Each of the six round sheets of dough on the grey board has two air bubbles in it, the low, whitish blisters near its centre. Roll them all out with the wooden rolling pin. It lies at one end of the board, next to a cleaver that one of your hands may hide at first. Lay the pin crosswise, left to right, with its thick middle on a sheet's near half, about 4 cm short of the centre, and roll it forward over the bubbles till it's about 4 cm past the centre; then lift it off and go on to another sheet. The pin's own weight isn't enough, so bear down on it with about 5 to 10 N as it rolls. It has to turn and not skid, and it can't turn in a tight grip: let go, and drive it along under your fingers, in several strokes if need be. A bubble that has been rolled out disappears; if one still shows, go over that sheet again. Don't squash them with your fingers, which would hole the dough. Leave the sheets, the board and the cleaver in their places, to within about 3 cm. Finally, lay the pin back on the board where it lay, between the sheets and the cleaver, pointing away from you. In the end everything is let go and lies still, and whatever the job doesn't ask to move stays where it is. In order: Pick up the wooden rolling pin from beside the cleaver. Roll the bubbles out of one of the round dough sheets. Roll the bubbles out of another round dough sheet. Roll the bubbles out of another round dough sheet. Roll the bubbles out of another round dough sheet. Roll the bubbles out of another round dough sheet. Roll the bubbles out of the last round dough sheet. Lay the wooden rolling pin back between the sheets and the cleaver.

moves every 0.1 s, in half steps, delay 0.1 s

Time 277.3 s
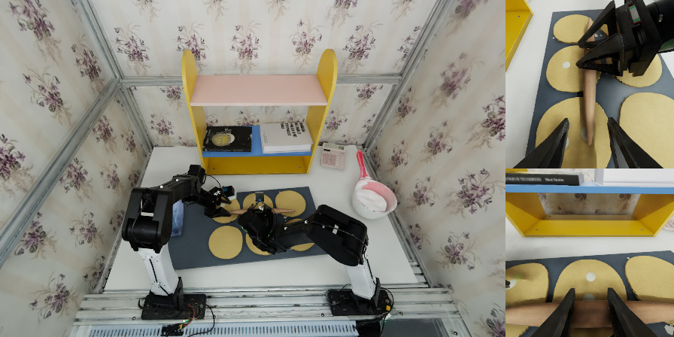C550 R508705376499537593600500501042 L479704369572570504503503400051

R531618547464486468500 L497506516492502509500
R541628539459486463500 L497512524492502510500
R549636531454488457500 L496518528490502510500
R527528534477494483500 L497524526489502512500
R507418544503502507500 L495528522487502514500
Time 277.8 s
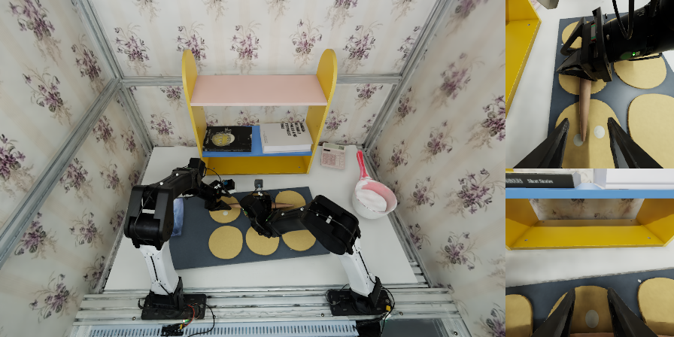C550 R508705393500538592600501499042 L479701376572570504501505400051

R498416489506498509500 L495528523488502516500
R487416446512494513500 L495528523488502516500
R492466433508494510500 L493530523488502516500
R496532434502494500500 L493530523488502516500
R524620444478490477500 L493532523488502516500
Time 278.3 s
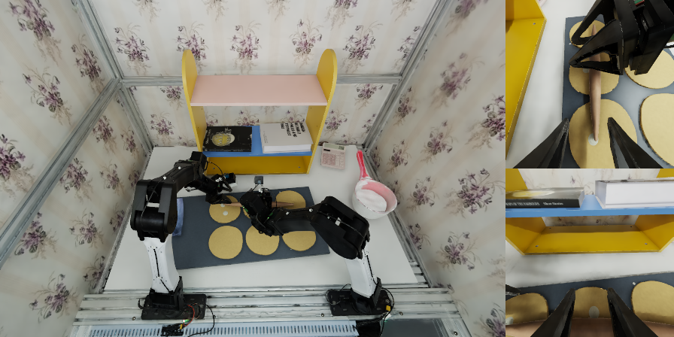C550 R506699385496536593600502503042 L479700383570571504501505400051

R549682445458486458500 L495532523488502518500
R548654486461490463500 L495532523490502516500
R539628517464490468500 L497532524490504516500
R540630541462490467500 L498532518491504514500
R539632547460488467500 L497532514491502514500
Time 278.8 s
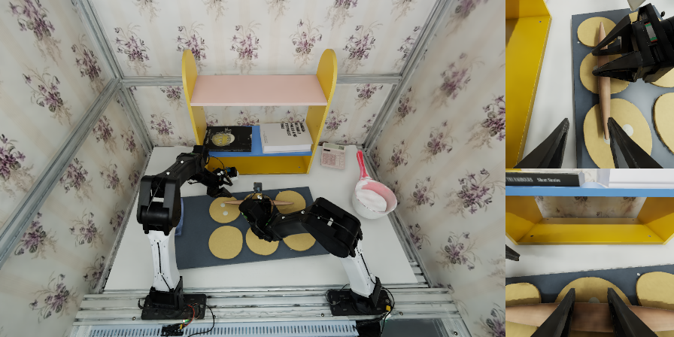C550 R507705390499537593600500501042 L480699390568573504500506400051

R544638544458488465500 L495534503489500514500
R547646539455490462500 L496534499489500512500
R518536541479490483500 L501538506494498511500
R487428542501488504500 L505540513496496511500
R526420520501488504500 L525562505494498511500
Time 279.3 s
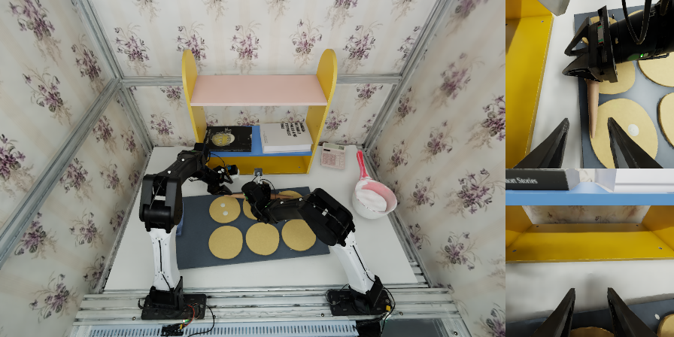C550 R508706404500539592600499500042 L480699391568573505499507400051

R567408514505492505500 L544582497489498512500
R586422510505498505500 L544590487485500511500
R582452507 L537592481483500513500
R540478502 L514572491485496511500
R513492495500492502500 L499554496489494512500
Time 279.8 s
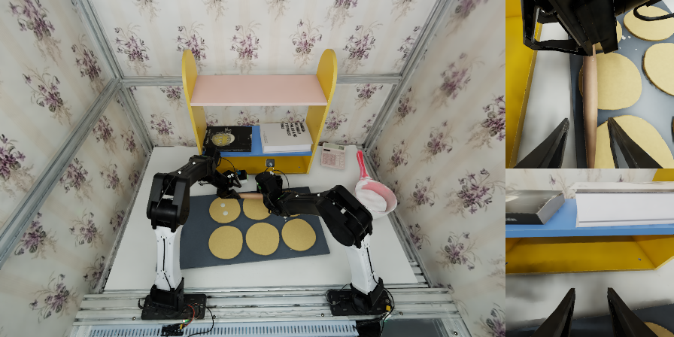C550 R520696407501538592600500499042 L489706390568573501496505400051

R498482498502492502500 L492546498489494512500
R496476499503492505500 L491544496489494512500
R498476500503494505500 L491544494489496512500
R498476500503494505500 L491544494489496512500
R500478500503494505500 L491540494490496510500
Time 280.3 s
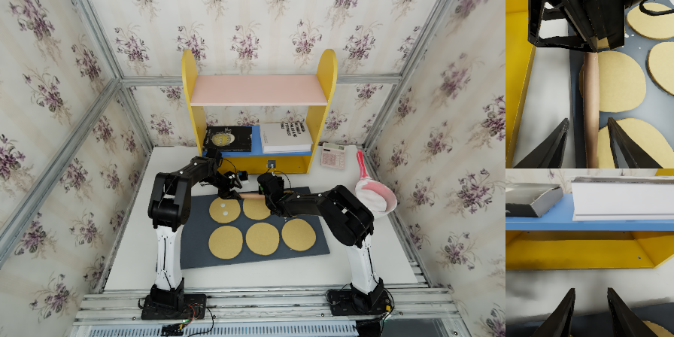C550 R521697406500540592600500500042 L489708390567574501497505400051

R502482500 L495526495492498509500
R503490503 L497510495
hold
R502504500
R500504498 L502496498
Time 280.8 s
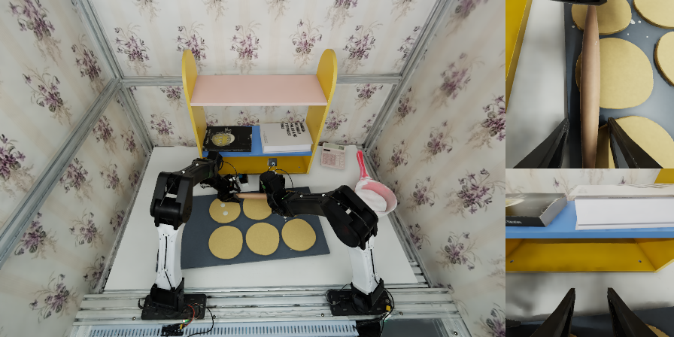C550 R521694406497538592600502503042 L487713390563577500499500400051

L502496498
L504496501
L503496503
L502496502
L501496504
L501496504
L501496504
L502496502
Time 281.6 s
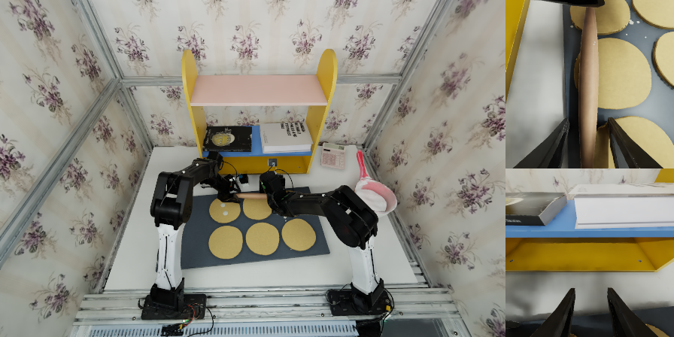C550 R521694406497538592600502503042 L488713389563577499498500400051

hold
hold
hold
R504502499500504498500 L500498500500500498460
R506504499 L500498500500500498460
R510498484498508498500 L500474498502502498467
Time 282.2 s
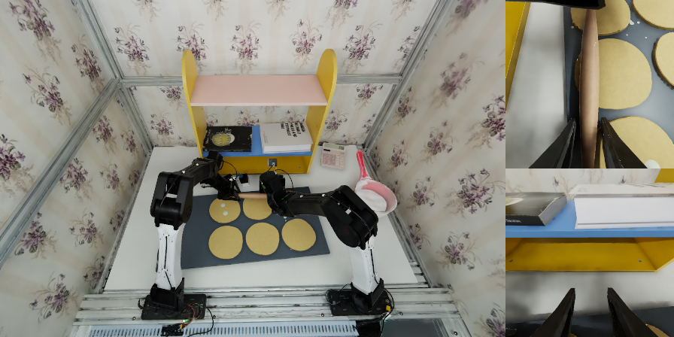C550 R521694406497538592600501503042 L488712390563577499498500400021

R513490470498512500500 L499450496502504498479
R489492438498512498500 L479446483505504497479
R461494412498510498500 L459446473509506498479
R422500395497506495500 L424456445509504498490
R404510392495506493500 L394464422507500497490
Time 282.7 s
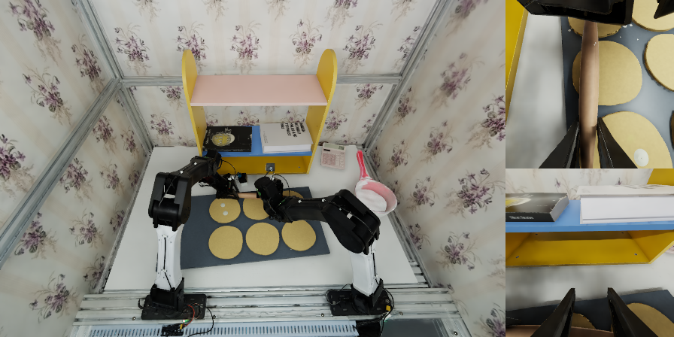C550 R514693394499538592600501501042 L483709386563578498497500400021

R395504398497508495500 L379472413507498497490
R389498409500510498500 L383476416509500496490
R386518419501508496500 L393486426509500496490
R389538425499506494500 L398496429507498495490
R424550451500506490500 L427506439503498495490
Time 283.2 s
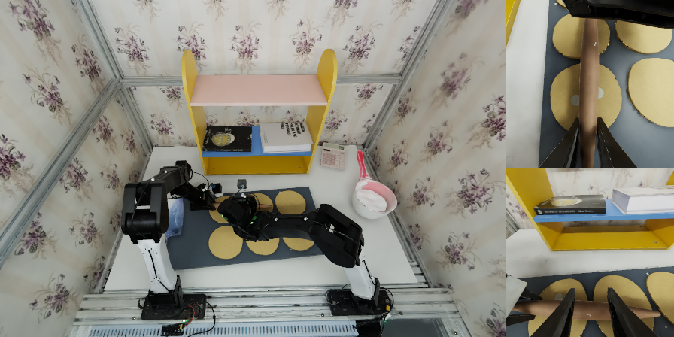C550 R486690374493537593600505505042 L458708372562578502503501400021

R456552476498506489500 L452510449501498494490
R491538494500508490500 L482500468
R507524508500510492500 L496490479505504497490
R509516506502508492500 L501484488505502497490
R507514506502506492500 L500484490
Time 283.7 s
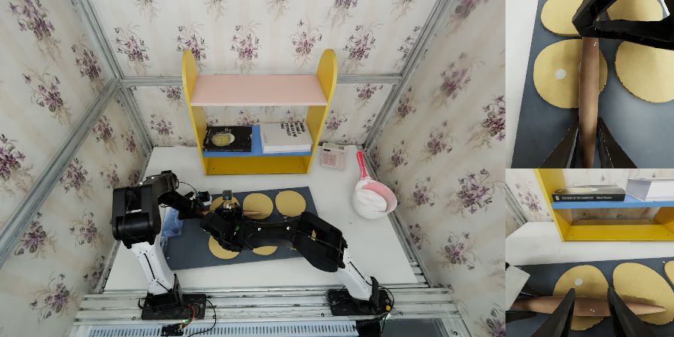C550 R479695370494538592600504505042 L452711367563578502504500400021

R507516506502506492500 L500484490
R505516505500506492500 L501484488
R505514505499504494500 L500486490
R505510503499504496500 L502490492
R506506501 L503496495
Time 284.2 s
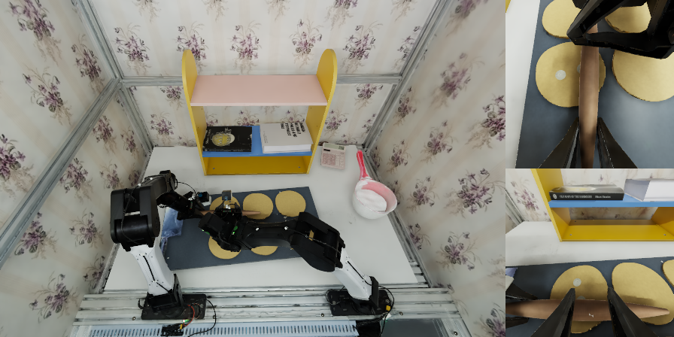C550 R479697370496538593600501503042 L452709366563577504504502400021

R503502503 L503500495
L503500497
hold
hold
hold
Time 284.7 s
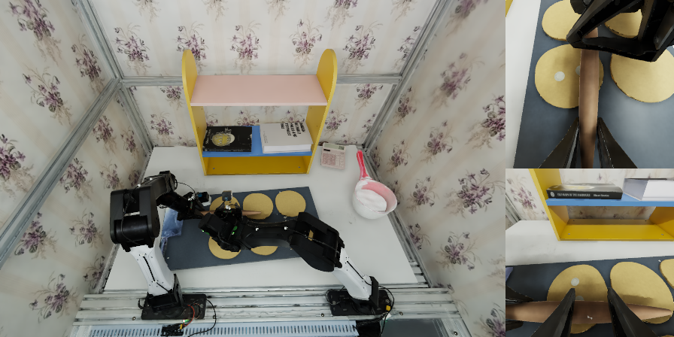C550 R480697371498538593600501502042 L452709365564577503504501400021

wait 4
R498504500 L496516501
R498506500 L494532501
R502510498 L494532501
R504512499500502498500 L495528503
R498510500 L498522491496506499531
R494512501500504498500 L501518476490510498531
R471514504502504500500 L472498478490508498525
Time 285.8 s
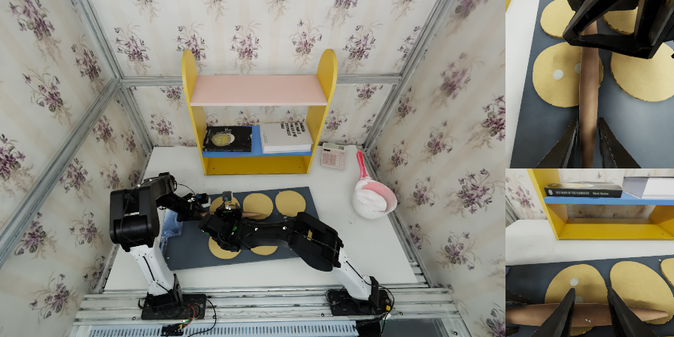C550 R480698371499538593600500502042 L452710365565576504503502400038

R450514504503502505500 L444480486492504500500
R457526499 L423470508499498504500
R477538493 L420468520503498505500
R506600473484490478500 L451490508
R517654459467480462500 L477508495493504505500
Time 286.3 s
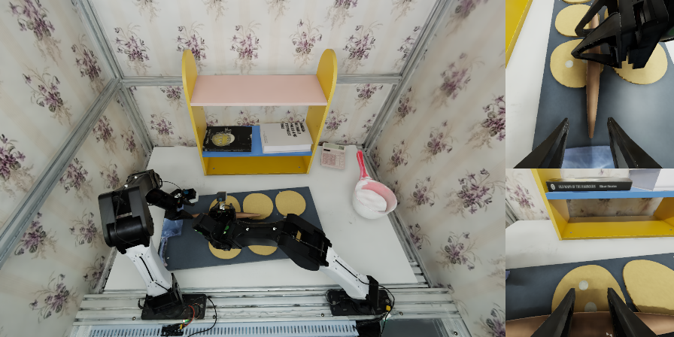C550 R474703374500537593600501499042 L441703367565575508506505400050

R519636486469482465500 L494520491487506505500
R522630513471482463500 L495522495487506505500
R520632533471482463500 L494522509490506508500
R524632550469484463500 L494520519492508510500
R533638548466486458500 L494520527491508512500
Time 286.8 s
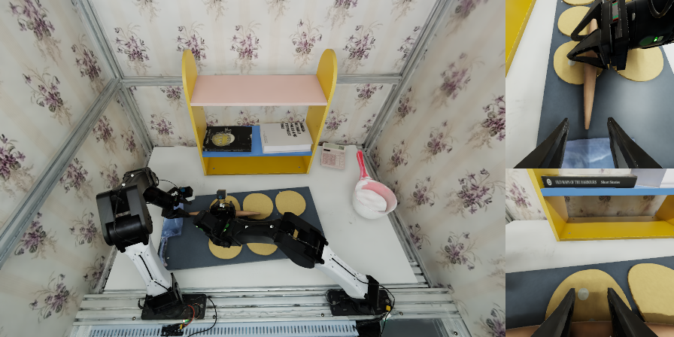C550 R474705382501535594600501498042 L439702368566575507506504400050

R540646541462486455500 L498520530491508514500
R519532537482494480500 L498524528489508514500
R498418536501500506500 L497524526489506514500
R488420481505498507500 L494524527489504514500
R473424433507492514500 L494524527487504514500
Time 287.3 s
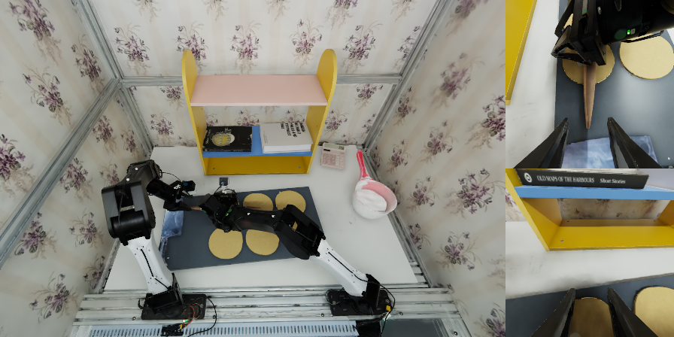C550 R476702393504538593600500496042 L440701375563577505502505400050

R483476419503492505500 L496524528487504514500
R483518419502490502500 L496524528487504514500
R503598437483486482500 L497526524487504514500
R529666449465482462500 L497526526489504514500
R530644494469486465500 L496526528489504514500
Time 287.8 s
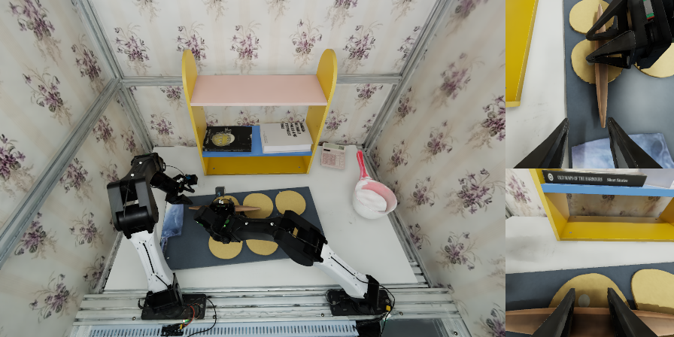C550 R473705381500538593600499501042 L440700382561579503499505400050

R532644521467486462500 L496526530491504514500
R533644546467486462500 L495526523491504512500
R533646554466486460500 L494528517491504512500
R538650553464486458500 L494528509490502510500
R541654548462488455500 L494530507492500510500
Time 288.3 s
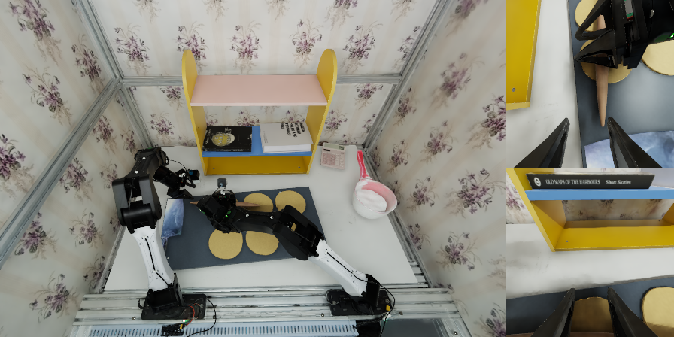C550 R474705394501536593600501498042 L440700386559581503498505400050

R507534542485488485500 L497534516496496511500
R471412541508488512500 L501538525499494512500
R521408515507488508500 L531558517498498512500
R571406505505492507500 L561576503492500509500
R597436496500494500500 L570578490490504508500
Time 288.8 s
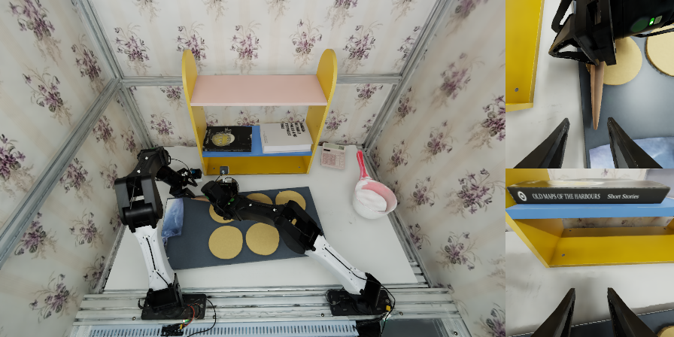C550 R479702403501538593600499499042 L445704387558581502498504400050

R585442504501496504500 L559564494492504509500
R534450503504494509500 L527542506498500510500
R501464494504490509500 L504530511500498508500
R484468490502488509500 L492524510500496508500
R482468490502488509500 L492522507498498508500
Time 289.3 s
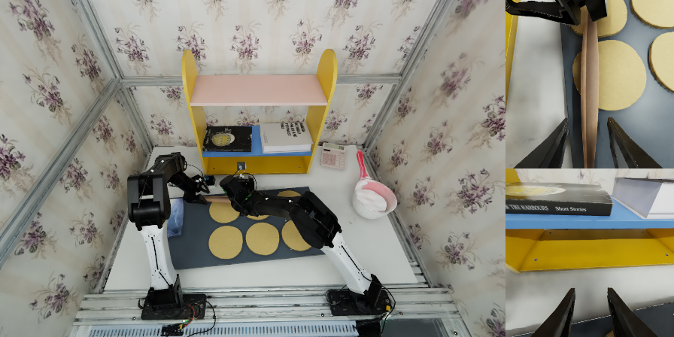C550 R493698405505538592600497495042 L454709386558581498495501400050

R482466488503490507500 L493522505498498508500
R482466488503490507500 L493522505498498508500
R486468491503492507500 L493522503498498508500
R487474493503494507500 L494520501496500507500
R489488494 L496516499
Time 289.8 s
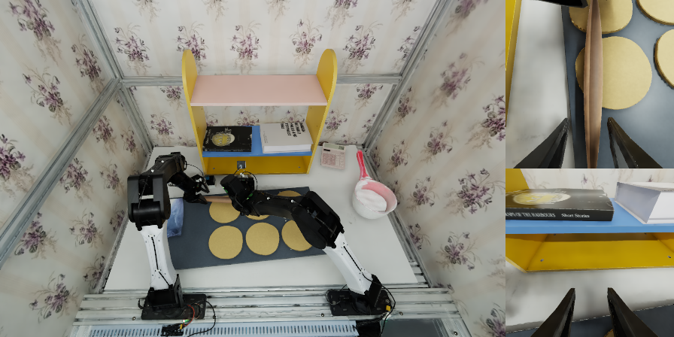C550 R491694405501537593600501499042 L453711387556583500497502400050

R495502495 L498512498
R498510498 L500506500
R502510500
R504506501
R502506500
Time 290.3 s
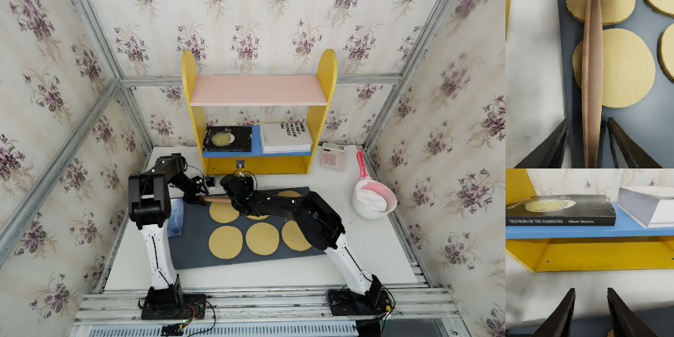C550 R490693404499537593600502500042 L452713386555584498497500400050

R502506500 L502496502
R502506500 L502496502
R502506500 L502496502
R502506500
R502506500
R502506500
R502506500
R502506500
R502506500
R502504500
R502504502
R500502502 L500500500500500498460
